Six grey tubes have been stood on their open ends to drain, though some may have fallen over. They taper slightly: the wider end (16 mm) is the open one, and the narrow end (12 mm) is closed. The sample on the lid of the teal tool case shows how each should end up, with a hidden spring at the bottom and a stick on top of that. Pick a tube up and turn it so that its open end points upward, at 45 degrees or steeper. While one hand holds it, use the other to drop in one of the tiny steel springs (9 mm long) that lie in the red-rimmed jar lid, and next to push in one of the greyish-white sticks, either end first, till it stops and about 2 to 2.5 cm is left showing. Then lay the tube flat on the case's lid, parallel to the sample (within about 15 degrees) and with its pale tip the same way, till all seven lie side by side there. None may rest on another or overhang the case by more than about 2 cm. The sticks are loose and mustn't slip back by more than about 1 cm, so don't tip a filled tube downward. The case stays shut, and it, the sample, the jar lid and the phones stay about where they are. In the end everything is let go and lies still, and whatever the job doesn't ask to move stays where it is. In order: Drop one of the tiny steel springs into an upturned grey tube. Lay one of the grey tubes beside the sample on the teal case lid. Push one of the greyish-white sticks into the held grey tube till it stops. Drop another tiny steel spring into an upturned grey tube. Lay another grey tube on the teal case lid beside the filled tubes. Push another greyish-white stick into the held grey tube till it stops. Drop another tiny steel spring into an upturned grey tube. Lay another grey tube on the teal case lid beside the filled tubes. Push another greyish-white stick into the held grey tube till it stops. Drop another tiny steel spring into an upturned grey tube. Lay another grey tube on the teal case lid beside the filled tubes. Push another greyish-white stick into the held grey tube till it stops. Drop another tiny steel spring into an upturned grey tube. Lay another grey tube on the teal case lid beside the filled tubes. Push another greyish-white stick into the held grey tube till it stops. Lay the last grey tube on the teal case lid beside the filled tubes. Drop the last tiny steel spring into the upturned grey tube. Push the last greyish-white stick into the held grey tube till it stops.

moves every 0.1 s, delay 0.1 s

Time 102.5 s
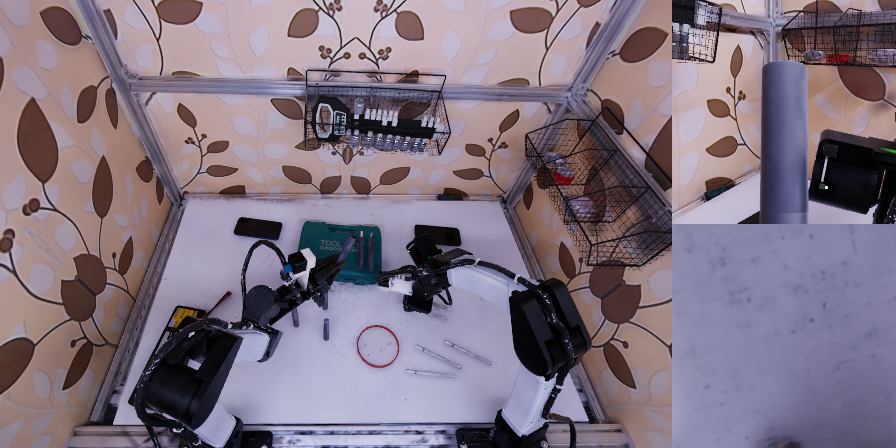C551 R555722361480598507528499596024 L506661359581472552554499416013

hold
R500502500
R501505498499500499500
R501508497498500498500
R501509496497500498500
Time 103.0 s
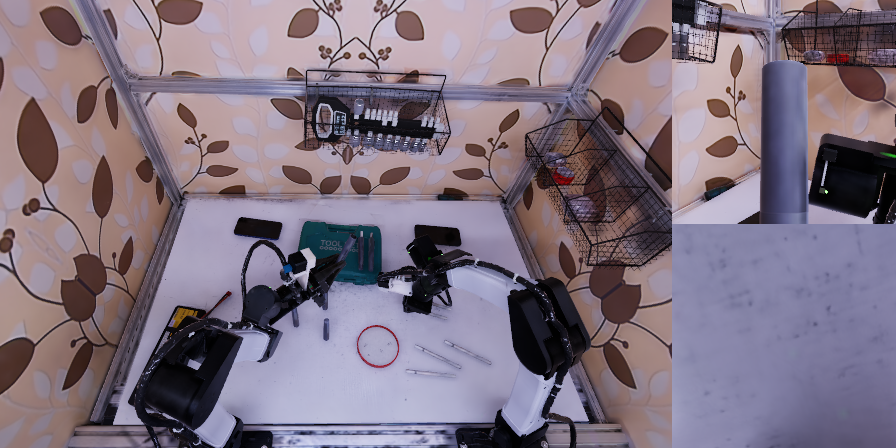C551 R554723361479597507528499596024 L506661359581472552554499416013

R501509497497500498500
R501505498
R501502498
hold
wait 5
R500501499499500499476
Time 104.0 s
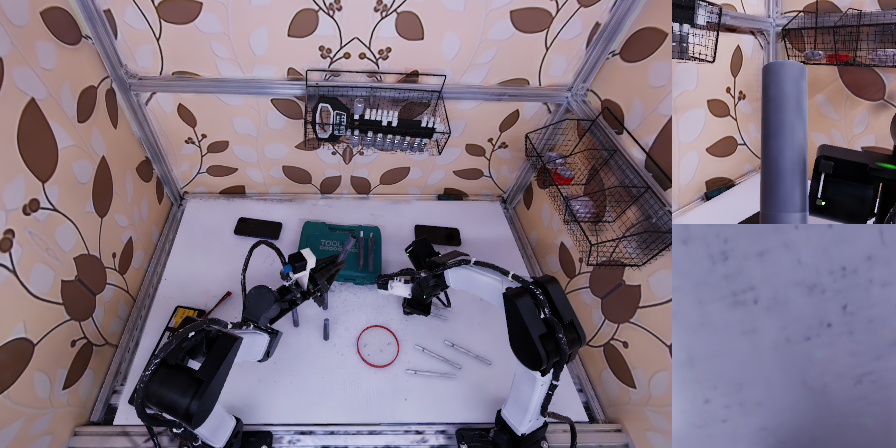C551 R555726361480598505528501596024 L506661359581472552554499416013

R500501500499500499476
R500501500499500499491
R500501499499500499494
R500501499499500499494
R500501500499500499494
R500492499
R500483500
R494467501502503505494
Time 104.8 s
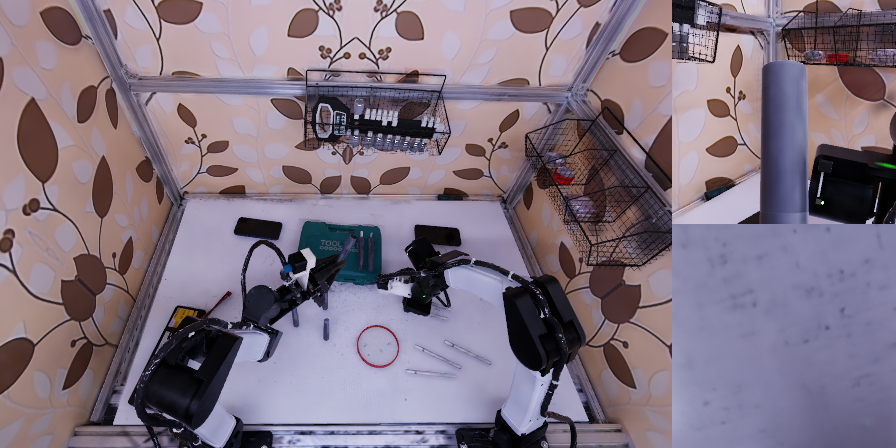C551 R555725361480598504528501596008 L506661359581472552554499416013

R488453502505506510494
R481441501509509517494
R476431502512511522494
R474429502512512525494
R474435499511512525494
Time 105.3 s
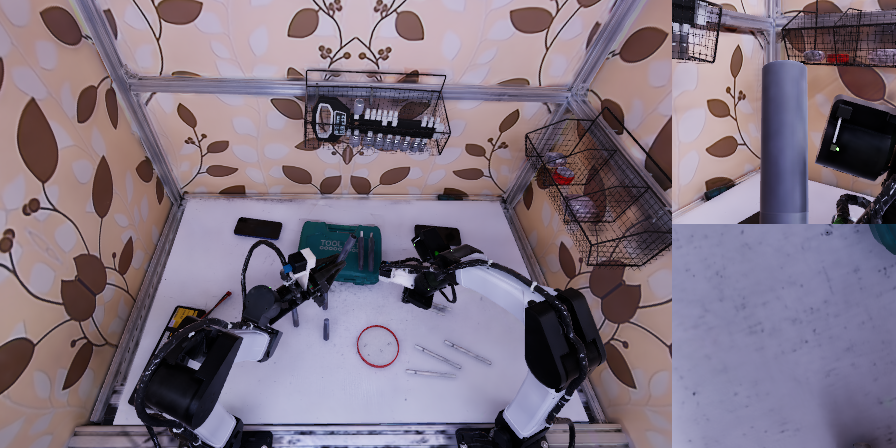C551 R550710361467594513536500593008 L506661359581472552554499416013

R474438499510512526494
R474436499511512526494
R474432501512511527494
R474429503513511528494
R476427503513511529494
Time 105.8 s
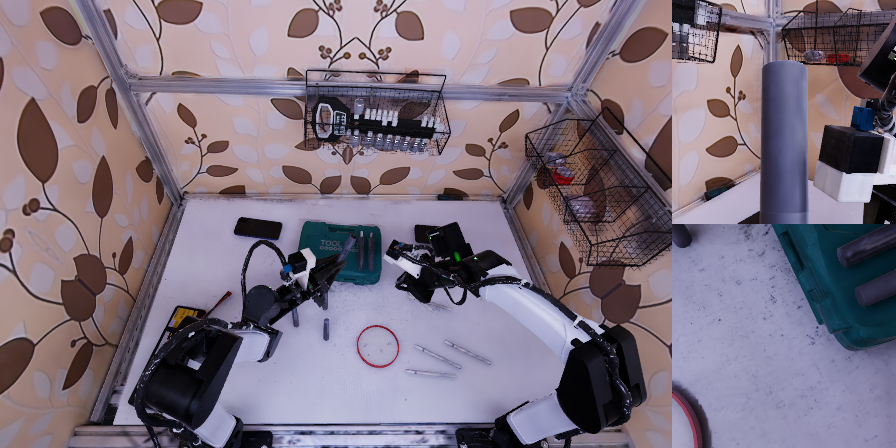C551 R542690361445579529549502587008 L506661359581472552554499416013

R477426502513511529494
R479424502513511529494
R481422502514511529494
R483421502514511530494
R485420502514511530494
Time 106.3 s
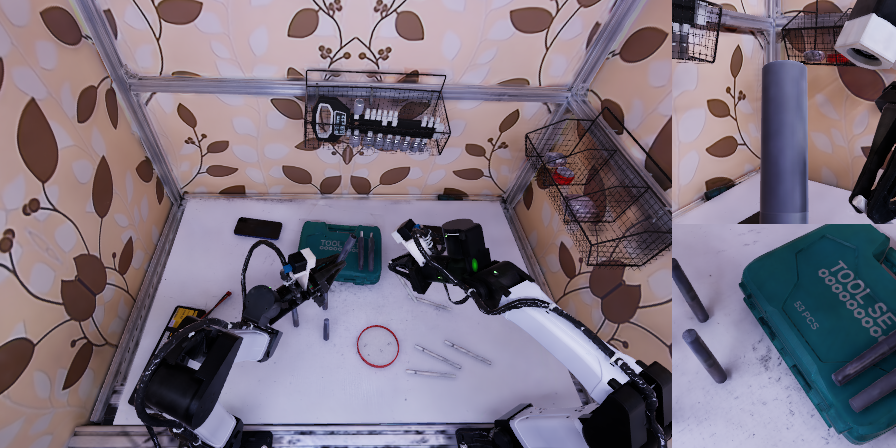C551 R535668361430555545559510580008 L506661359581472552554499416013

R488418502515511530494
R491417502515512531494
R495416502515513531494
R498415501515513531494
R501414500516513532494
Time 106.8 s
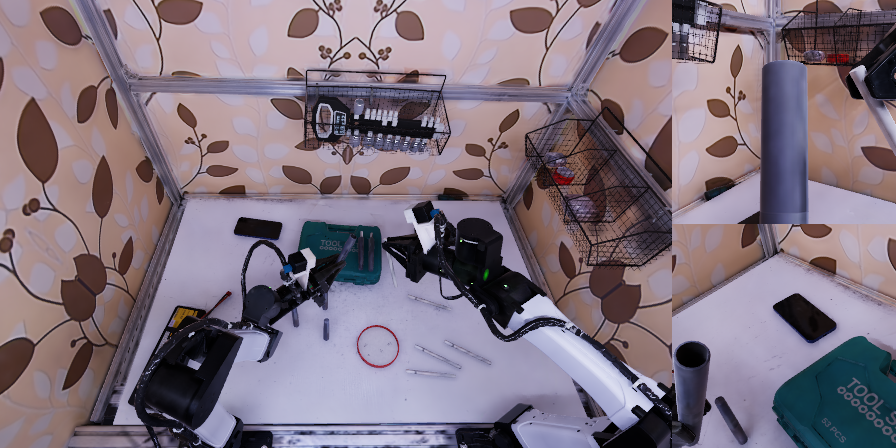C551 R529647361422527557562521575008 L506661359581472552554499416013

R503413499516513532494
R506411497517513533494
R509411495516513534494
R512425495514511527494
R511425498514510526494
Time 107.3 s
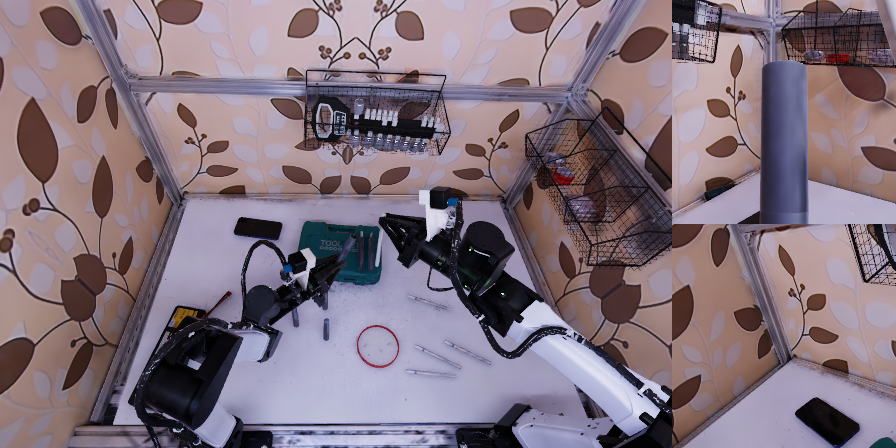C551 R525628361425499566562533571008 L506661359581472552554499416013

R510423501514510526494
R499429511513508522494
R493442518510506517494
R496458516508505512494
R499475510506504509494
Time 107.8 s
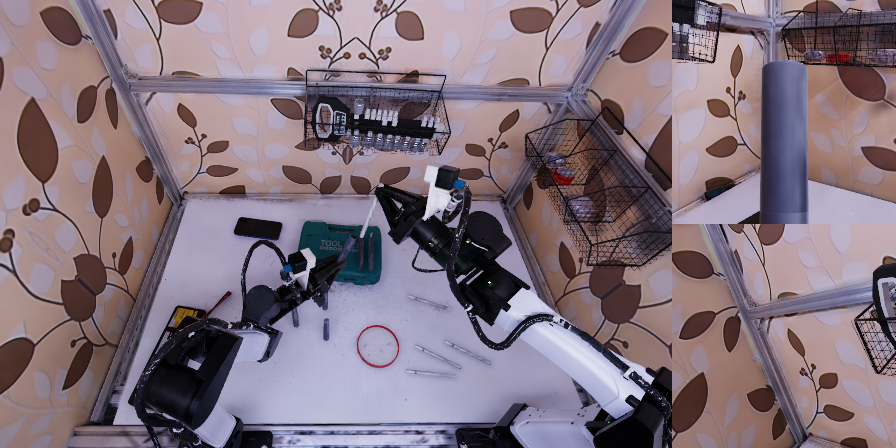C551 R521614367431481570561539569008 L506661359581472552554499416013

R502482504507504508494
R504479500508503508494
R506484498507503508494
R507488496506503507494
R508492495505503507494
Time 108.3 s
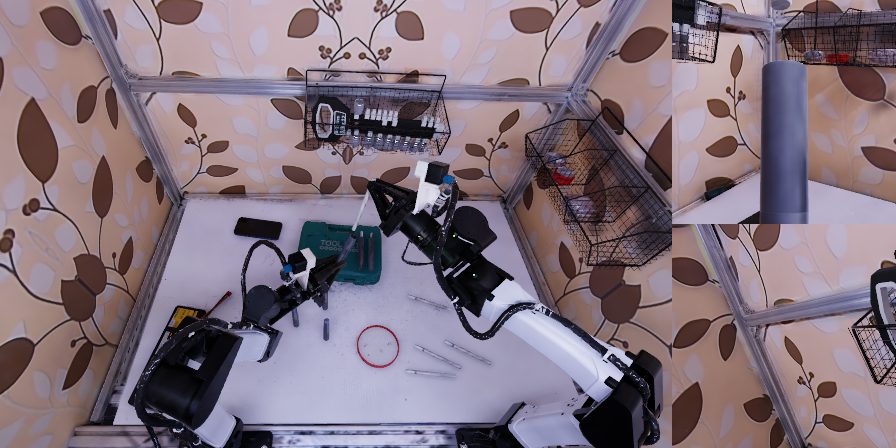C551 R519615371432479571561539569008 L506661359581472552554499416013

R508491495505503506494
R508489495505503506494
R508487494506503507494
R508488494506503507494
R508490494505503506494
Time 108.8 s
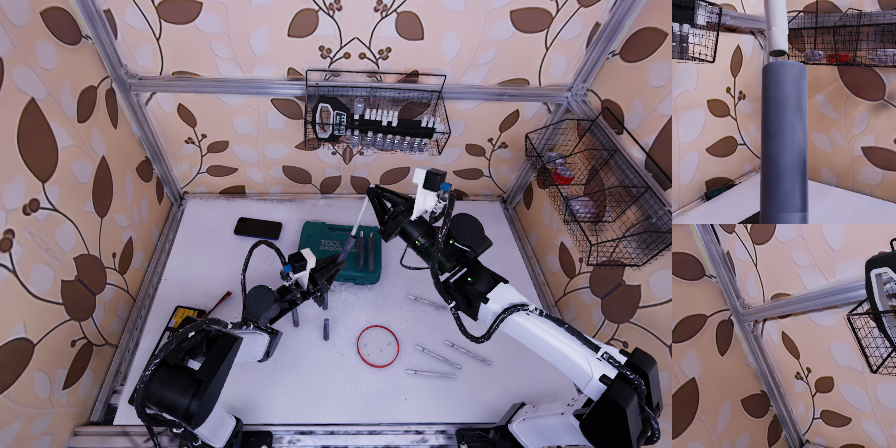C551 R519619371433479571561539569008 L506661359581472552554499416013

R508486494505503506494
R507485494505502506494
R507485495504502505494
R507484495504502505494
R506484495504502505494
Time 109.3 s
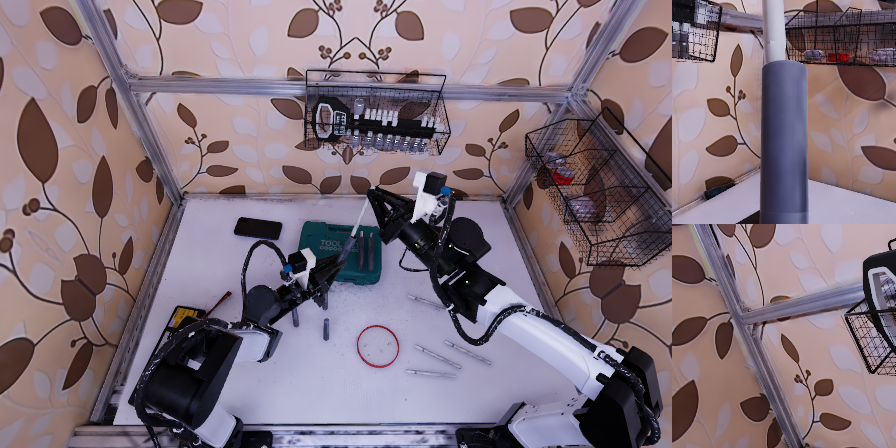C551 R519620371433478571560539569008 L506661359581473552554499416013

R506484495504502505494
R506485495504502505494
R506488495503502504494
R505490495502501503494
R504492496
